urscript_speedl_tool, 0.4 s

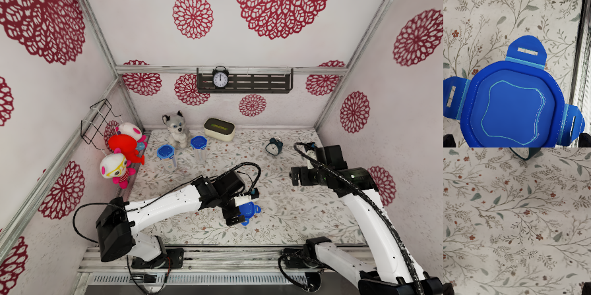R 321 617 379, -5 82 58, 100 0 9, 92. L 71 716 281, 50 86 9, 18 0 -98, 93. Camera 879, 0 77 64, 100 0 0

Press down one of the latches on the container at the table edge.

speedl(in_tool([0.000, 0.000, 0.000, 0.00, 0.00, 0.00]), a=5) # right
rq_move(0) # right
speedl(in_tool([-0.028, 0.001, 0.040, 0.00, -0.01, 0.00]), a=5) # left
rq_move(0) # left
